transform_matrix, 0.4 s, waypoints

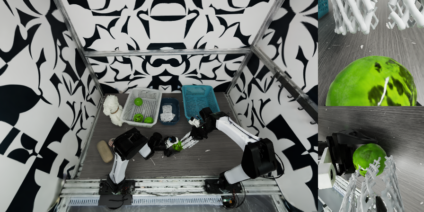R 239 -132 128, -10 57 -82, 10 -81 -57, 11. L 232 -58 23, 13 -93 -35, -99 -14 0, 67. Camera -127 63 907, 63 0 -78, -1 -100 0
right matrix: 0.990 0.105 -0.096 0.239 0.141 -0.811 0.567 -0.132 -0.018 -0.575 -0.818 0.128; gripper: 0.011
left matrix: 0.051 -0.990 0.128 0.232 -0.348 -0.138 -0.927 -0.058 0.936 0.003 -0.352 0.023; gripper: 0.067

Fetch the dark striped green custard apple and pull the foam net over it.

right matrix: 0.990 0.114 -0.082 0.241 0.140 -0.808 0.572 -0.130 -0.001 -0.578 -0.816 0.130; gripper: 0.012
left matrix: 0.050 -0.990 0.128 0.232 -0.347 -0.138 -0.928 -0.058 0.937 0.002 -0.350 0.023; gripper: 0.058
